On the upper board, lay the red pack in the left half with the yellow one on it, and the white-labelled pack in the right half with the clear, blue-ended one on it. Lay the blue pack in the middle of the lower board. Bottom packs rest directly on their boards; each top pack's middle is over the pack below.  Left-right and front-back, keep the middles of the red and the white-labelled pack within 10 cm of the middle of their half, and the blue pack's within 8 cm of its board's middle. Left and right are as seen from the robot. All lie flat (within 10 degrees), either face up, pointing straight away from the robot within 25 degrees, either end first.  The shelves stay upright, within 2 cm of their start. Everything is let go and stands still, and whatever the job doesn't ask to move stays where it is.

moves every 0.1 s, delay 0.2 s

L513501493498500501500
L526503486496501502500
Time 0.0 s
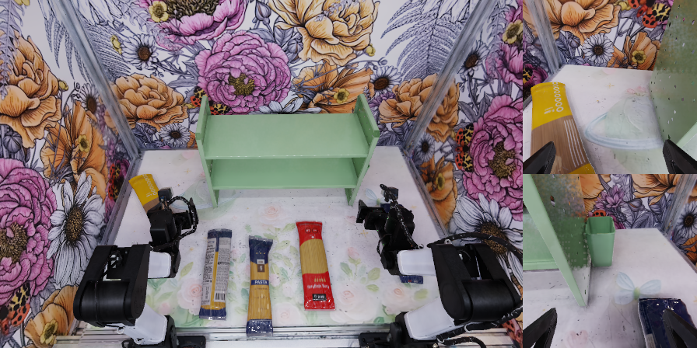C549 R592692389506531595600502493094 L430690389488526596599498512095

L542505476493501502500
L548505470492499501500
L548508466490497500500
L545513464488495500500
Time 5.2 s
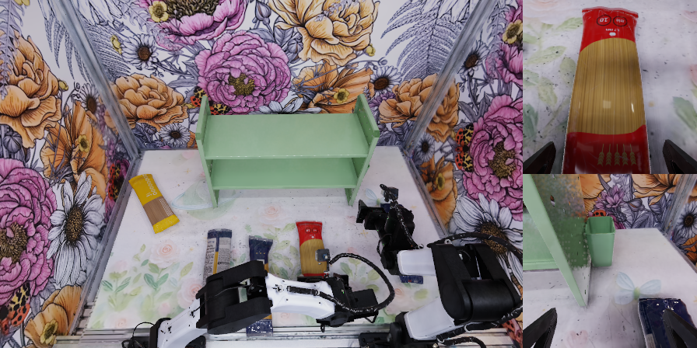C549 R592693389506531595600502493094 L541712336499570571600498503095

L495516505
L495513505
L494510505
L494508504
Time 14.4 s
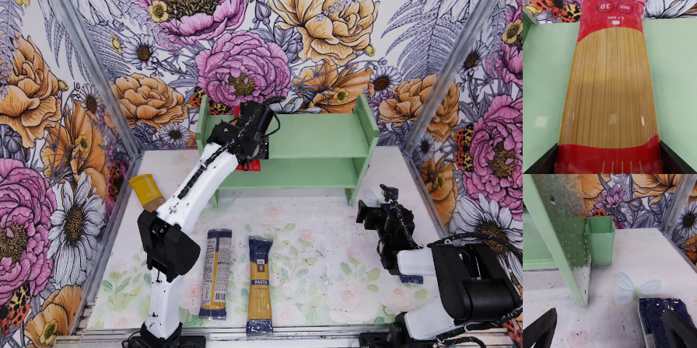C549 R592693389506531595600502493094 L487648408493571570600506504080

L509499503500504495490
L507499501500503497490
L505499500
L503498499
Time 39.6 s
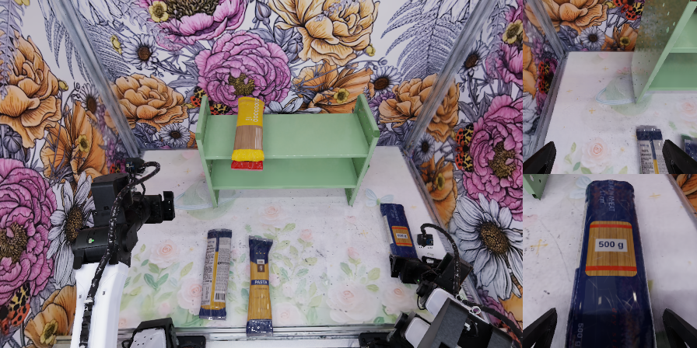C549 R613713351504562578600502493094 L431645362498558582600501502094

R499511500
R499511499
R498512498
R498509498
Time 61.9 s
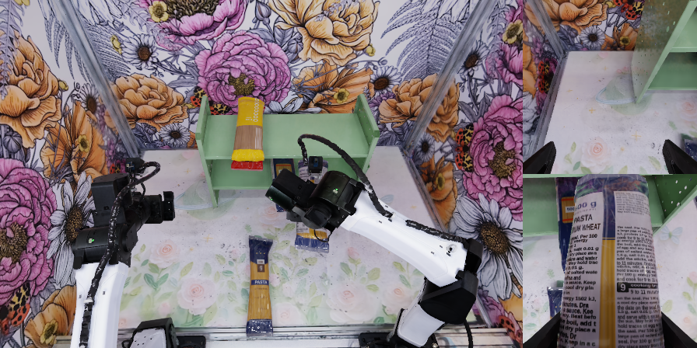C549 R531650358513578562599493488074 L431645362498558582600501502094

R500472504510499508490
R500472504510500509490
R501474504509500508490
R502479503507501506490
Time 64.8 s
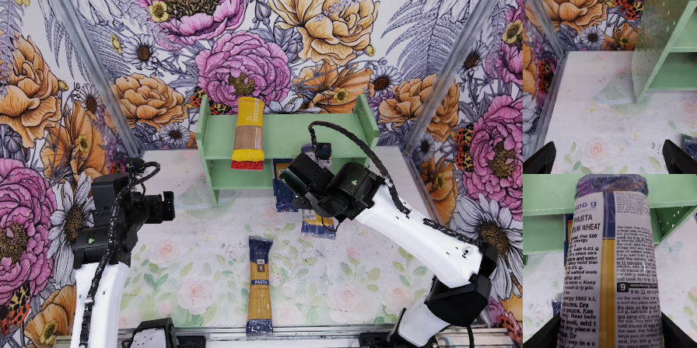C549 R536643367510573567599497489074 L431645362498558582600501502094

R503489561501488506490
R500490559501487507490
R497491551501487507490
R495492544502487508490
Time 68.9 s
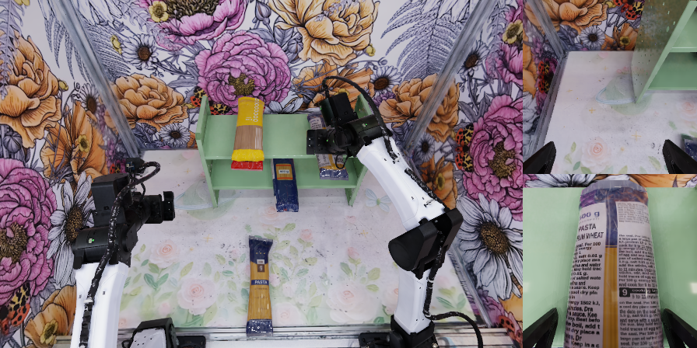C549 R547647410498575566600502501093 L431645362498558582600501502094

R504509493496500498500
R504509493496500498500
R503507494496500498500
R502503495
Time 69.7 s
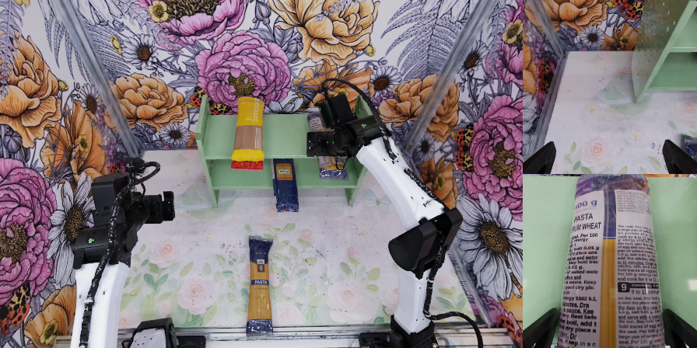C549 R547649409499577563600501501094 L431645362498558582600501502094

R500497500
R500497501
R500497501
R500497501
R500498501
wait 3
R500486495502500500500
R500473490504500500500
R501463480504500500500
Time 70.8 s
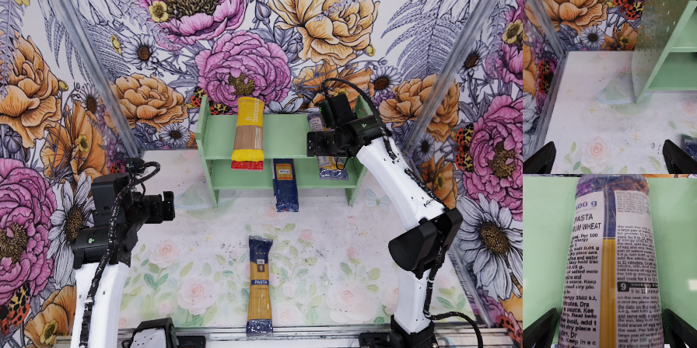C549 R547649408499577564600501501094 L431645362498558582600501502094

R501462471504500500500
R501471461
R502480457
R501491451498502498500
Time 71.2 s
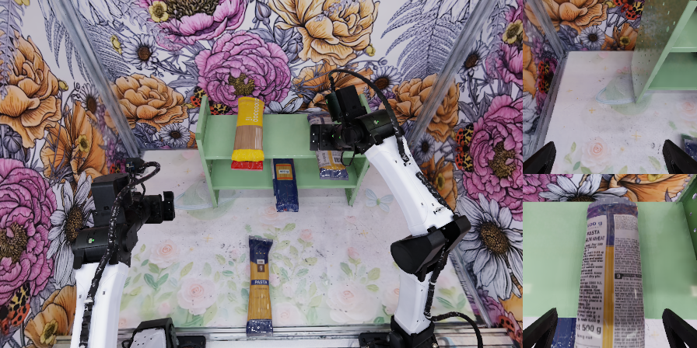C549 R547636404497573568600503502094 L431645362498558582600501502094

R501501447497503497500
R492514441496504497500
R483518438497505498500
R474525441498506498500
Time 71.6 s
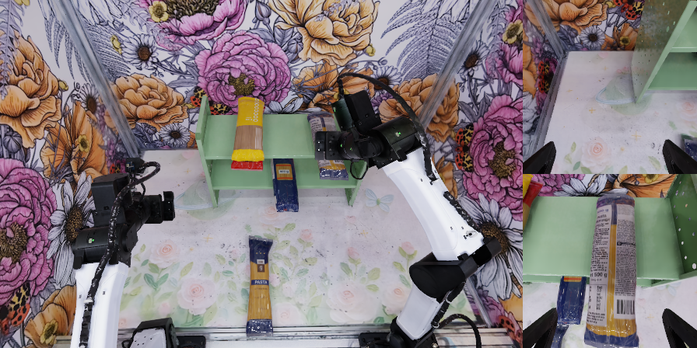C549 R547629387495572570600503504094 L431645362498558582600501502094

R469530446499508498500
R469540454500510498500
R470547458500511498500
R473552462501511498500
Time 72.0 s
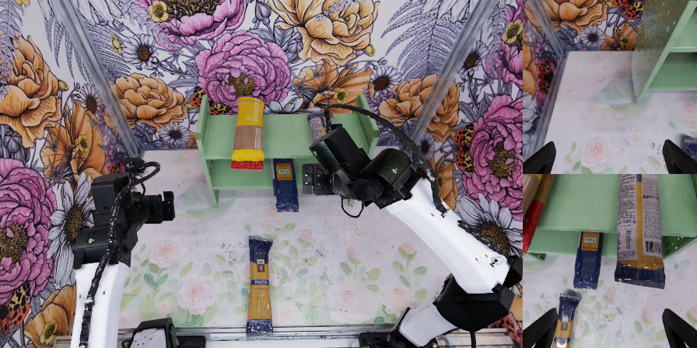C549 R536634365493573568600503507094 L431645362498558582600501502094

R473551465503511500500
R474552467505510501500
R474553469505509502500
R473555470505508502500
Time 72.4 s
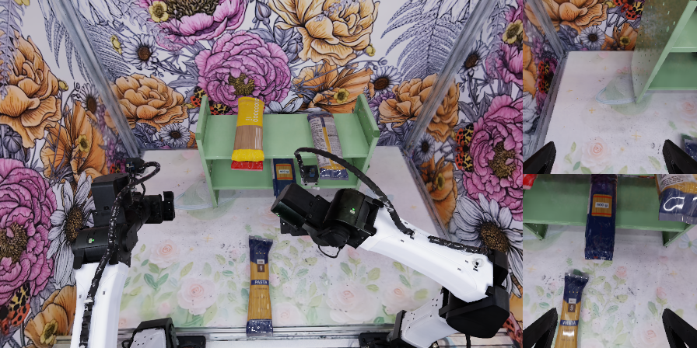C549 R525650350497575566600499505094 L431645362498558582600501502094

R471558470505508501500
R469562469504507500500
R470565468504506499500
R472564468504506499488
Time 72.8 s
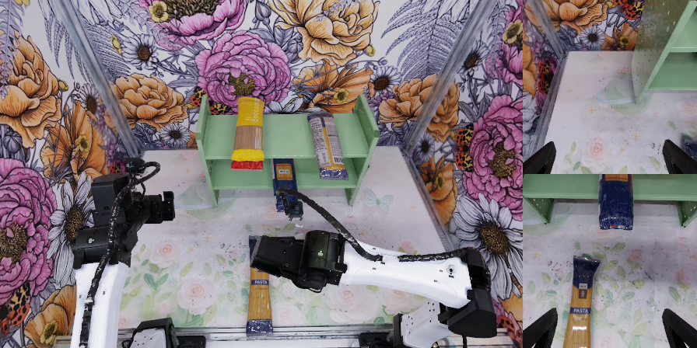C549 R516665337497574567600502503094 L431645362498558582600501502094

R473563467505505499488
R474562467505505498493
R476562467505504498500
R483552474505504497500
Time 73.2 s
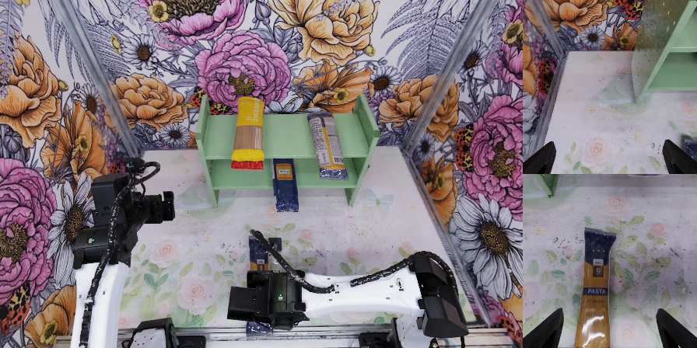C549 R505683324496574567600503502082 L431645362498558582600501502094

R487541481506504499500
R493523492506504499500
R499512499506503499500
R504507503505502497500
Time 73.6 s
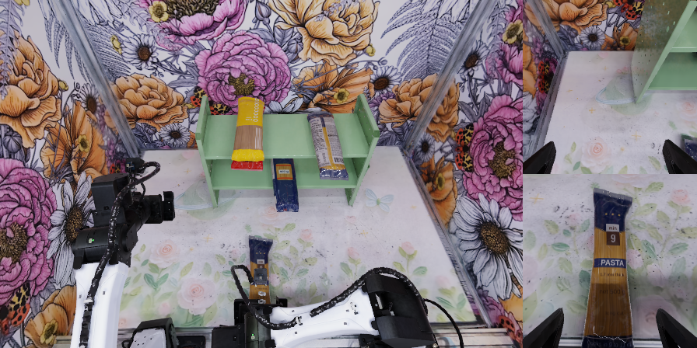C549 R498698315497574567600503501082 L431645362498558582600501502094

R506507504505502496500
R507507504505501495500
R507507503505501495500
R507507503505500494500
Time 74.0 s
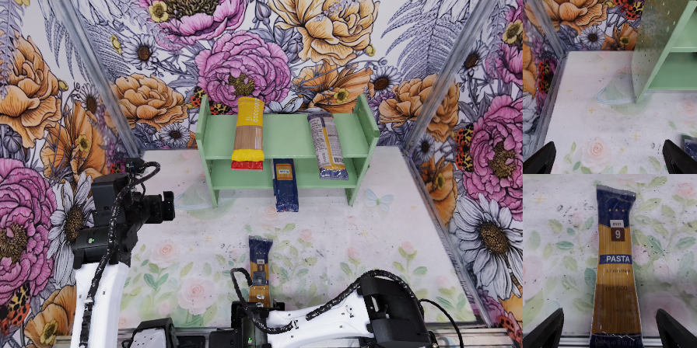C549 R496699314496573568600506499082 L431645362498558582600501502094

R507507502503500495500
R505504501502500496500
R504501500
R503501500
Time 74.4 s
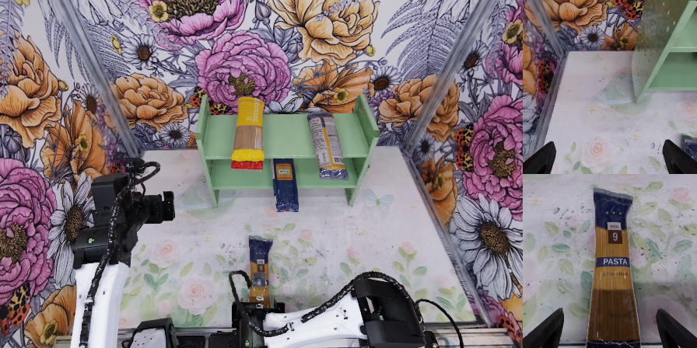C549 R497700315499571571600503499082 L431645362498558582600501502094

R502502499
hold
hold
hold
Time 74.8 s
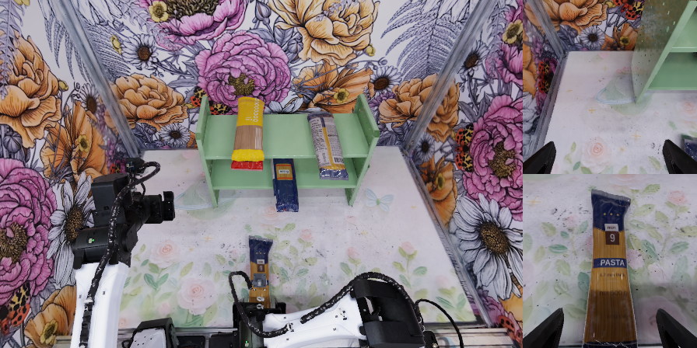C549 R498700315500570571600502499082 L431645362498558582600501502094

R500511509
R499521518
R499519518
R496522518
R493520515
R493521513
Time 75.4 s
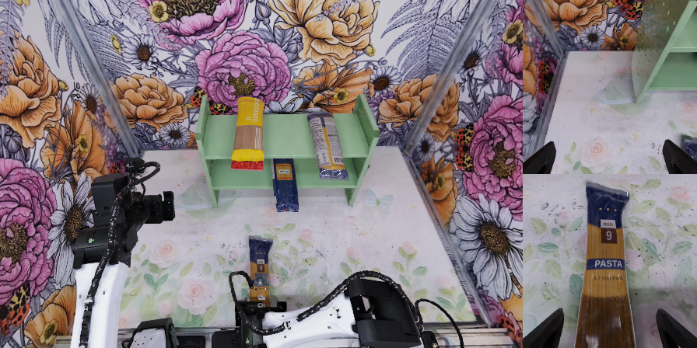C549 R499705318501570571600500499082 L431645362498558582600501502094

R494518512
R494514510
R494511509
R496511507500500501500
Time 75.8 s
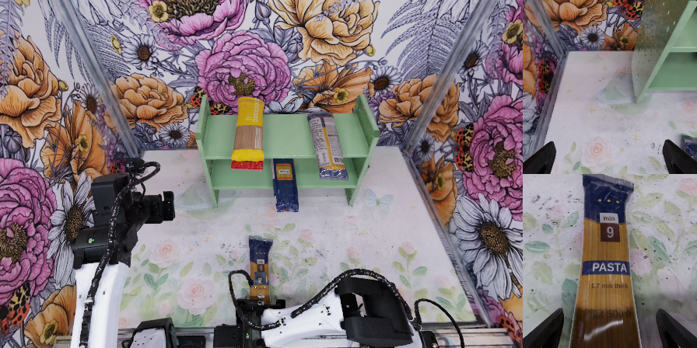C549 R498712320501570571600500499082 L431645362498558582600501502094

R497511507
R497510508
R498509508
R498509508
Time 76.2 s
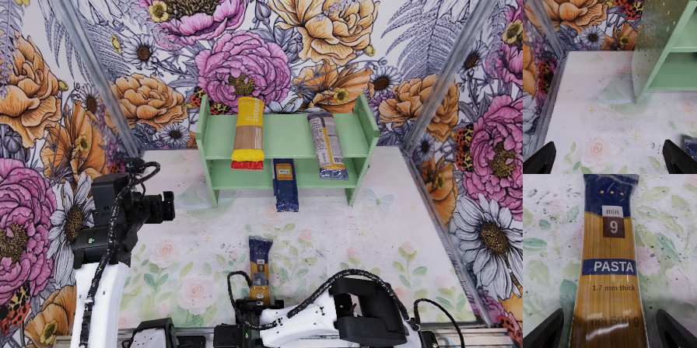C549 R498715321501570571600500499082 L431645362498558582600501502094

R498507507
R498504506
R498502506
R499501506
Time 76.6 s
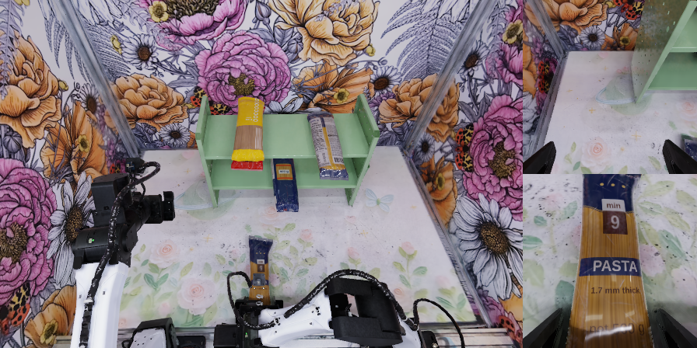C549 R498717321501570571600500499082 L431645362498558582600501502094

R499501506
R500501506
R500500505
R499500503
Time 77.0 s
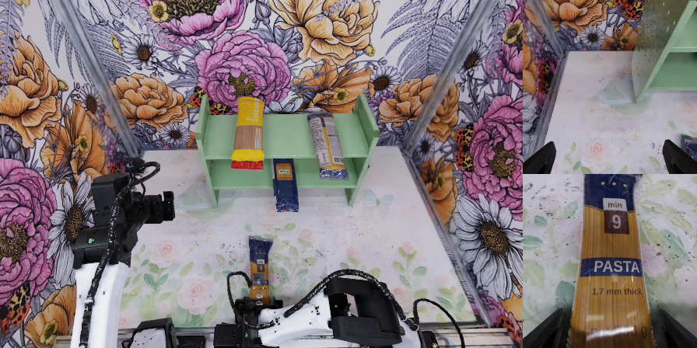C549 R497718322500570571600500499082 L431645362498558582600501502094

hold
hold
hold
hold
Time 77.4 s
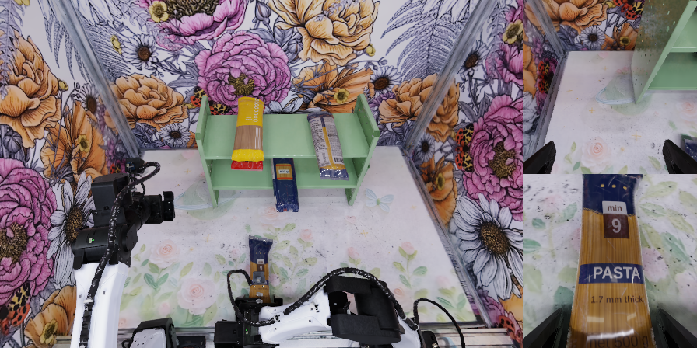C549 R497718323501570571600500499082 L431645362498558582600501502094

hold
R500499500500500501460
R500499500500500501460
R499499500499501501460
R500499499499501501460
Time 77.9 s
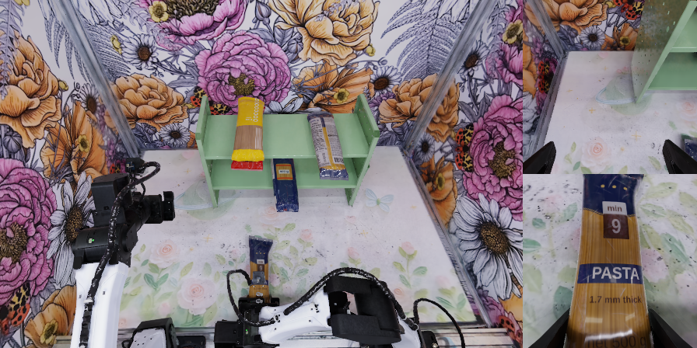C549 R497718323500570571600500499060 L431645362498558582600501502094

R500500499499501501460
R500500499499501501460
R501487499
R501474498
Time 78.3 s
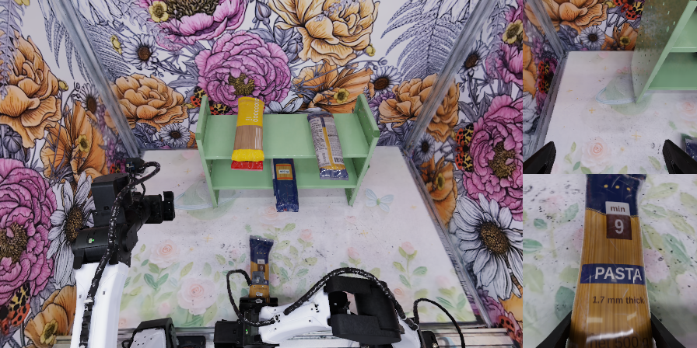C549 R497718323500570571600500500056 L431645362498558582600501502094

R504452496500499501490
R504429494501497502490
R504409491502494504490
R503396493506491505490
R506394489507488505490
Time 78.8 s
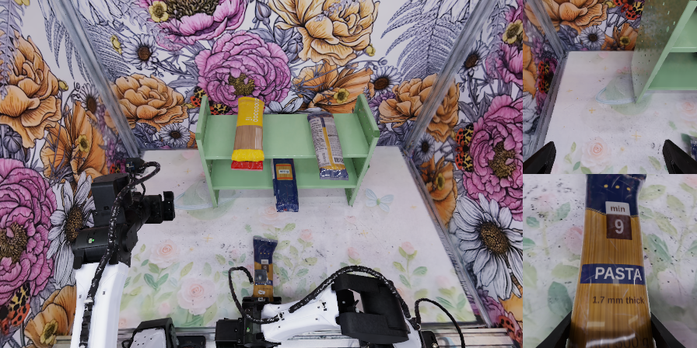C549 R500712322503573568600496499056 L431645362498558582600501502094

R511399486508486502490
R517403491509486500490
R521404497510487500490
R527404510510490501490
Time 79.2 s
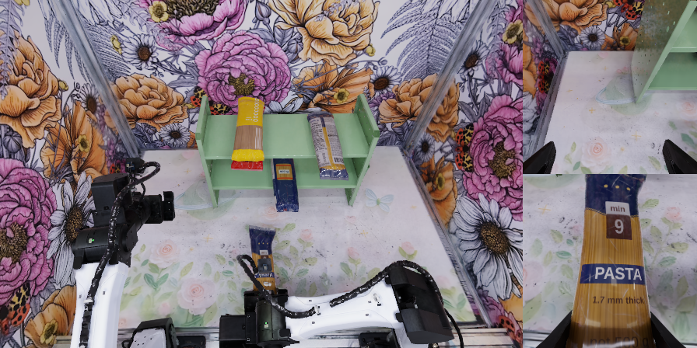C549 R501687317493574567600501508056 L431645362498558582600501502094

R532404519510492502490
R536409532510496502490
R540415542510499502490
R542425552510502501490
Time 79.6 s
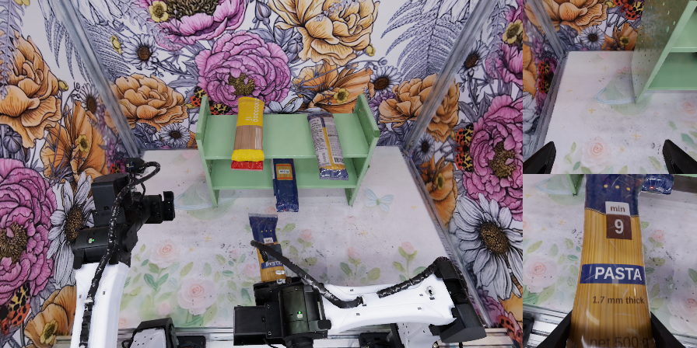C549 R507665317487573567598501518056 L431645362498558582600501502094

R543432555509503501490
R539439556508502502490
R535444556508501503490
R527452547507499504490
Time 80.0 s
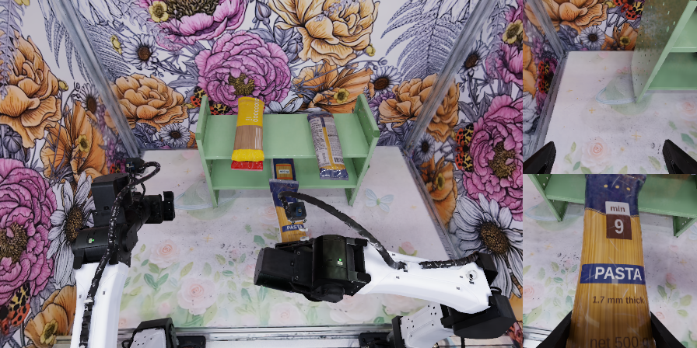C549 R520649333494572569599497512056 L431645362498558582600501502094

R517457537508498506490
R504462522508496508490
R496465511509495510490
R492466505510496511490
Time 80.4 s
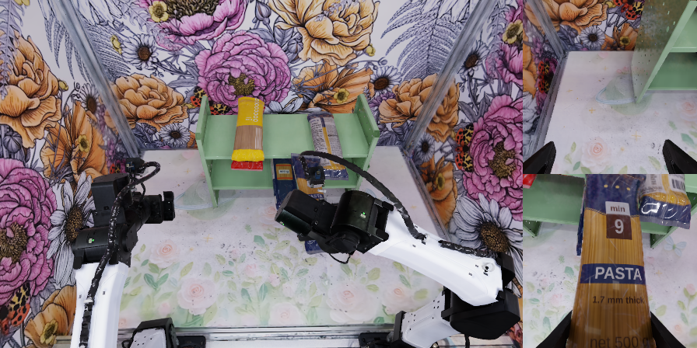C549 R531643348502573568599491506056 L431645362498558582600501502094

R493467505510497512490
R494466506510499512490
R494466506510499513490
R495468505510500512490
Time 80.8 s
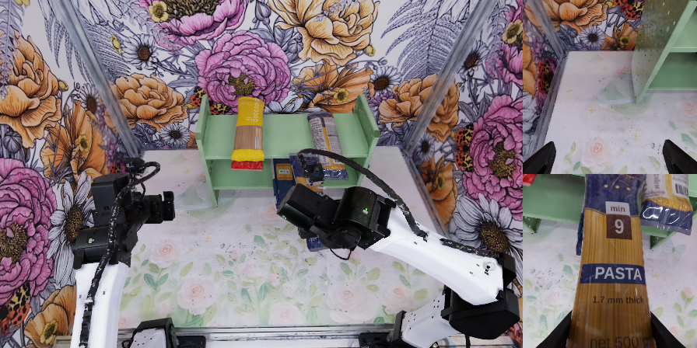C549 R531643348501574567599490510056 L431645362498558582600501502094

R497476505508500510490
R497486504506501505490
R496494504504501502490
R496500504
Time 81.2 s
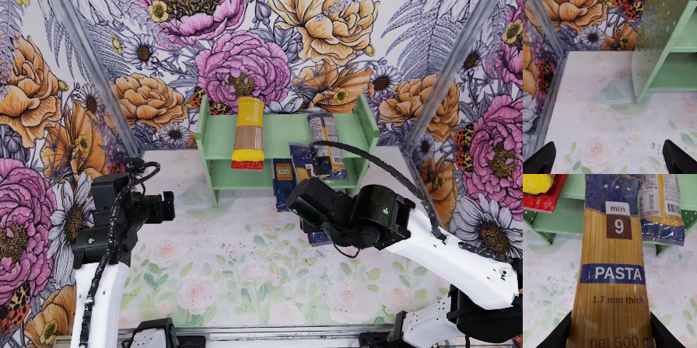C549 R530635349492569572599500511056 L431645362498558582600501502094

R496502503
R497503502
R497504501
R498505500
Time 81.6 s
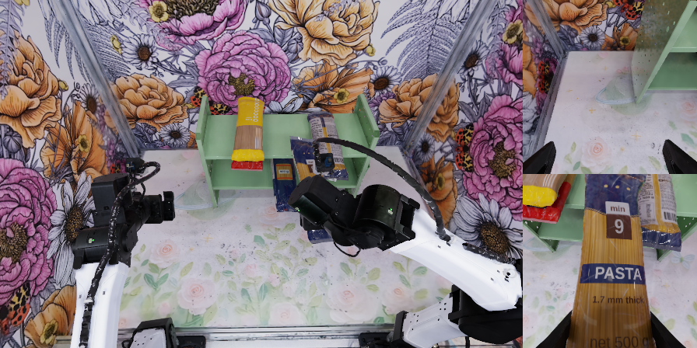C549 R530634350491567574599502510056 L431645362498558582600501502094

R498505500
R499504500
R500503500
R500502500
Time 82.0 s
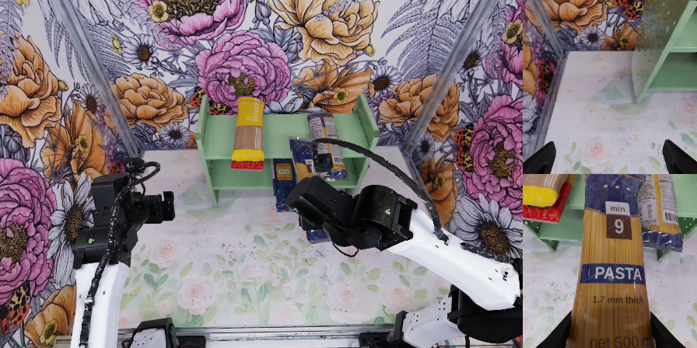C549 R529634350492567574599501510056 L431645362498558582600501502094

R501502500
hold
hold
hold
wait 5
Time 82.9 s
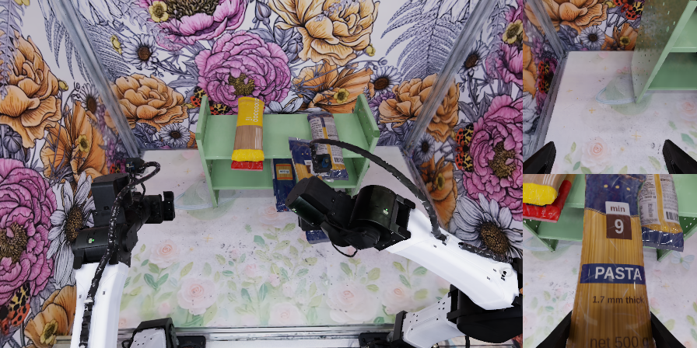C549 R529634350492567574599500510056 L431645362498558582600501502094

hold
R505497511
R511495523500502500490
R517492541
R520490553500502501490
R516490560500500502490
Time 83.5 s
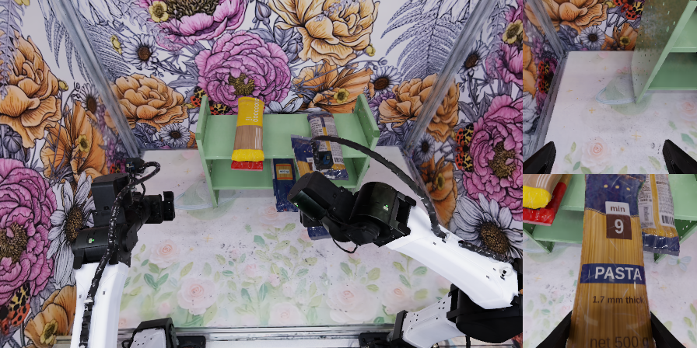C549 R532634354495567574600499508056 L431645362498558582600501502094

R510490563500497504490
R505492562500495505490
R502493560501494506490
R498493552501493506490
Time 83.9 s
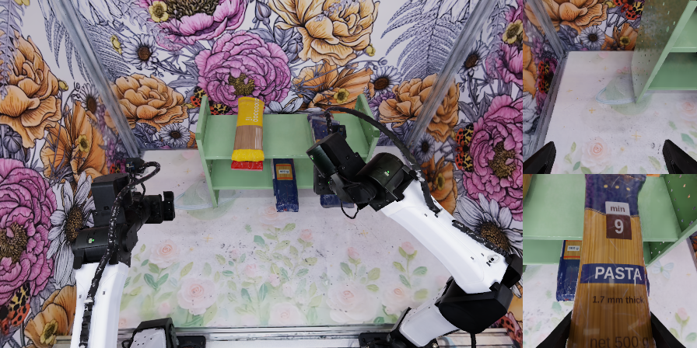C549 R543635374505568573600495498056 L431645362498558582600501502094

R495493545502493507490
R492492537502493508490
R491492531503493508490
R490492526503493508490
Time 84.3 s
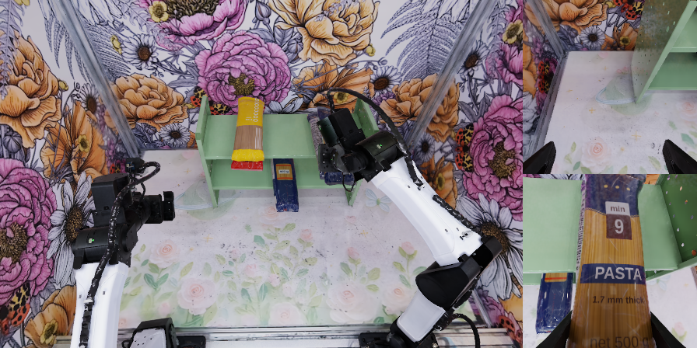C549 R548638390508571570600493496056 L431645362498558582600501502094

R489493523503494508490
R488492519503494509490
R488494517503495508490
R488496513502495508490
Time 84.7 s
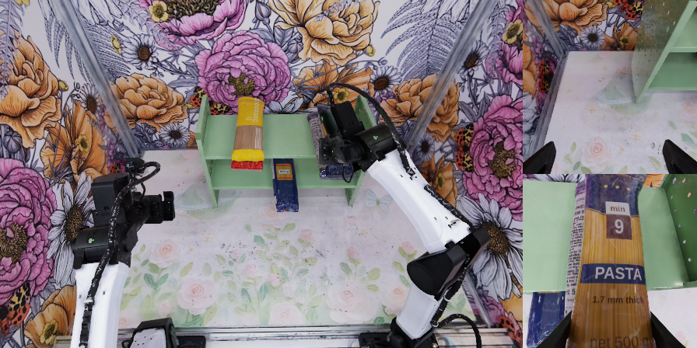C549 R550640397507572569600493497056 L431645362498558582600501502094

R488498511501495508490
R488499509501494507490
R488500508500494507490
R487500507500494507490
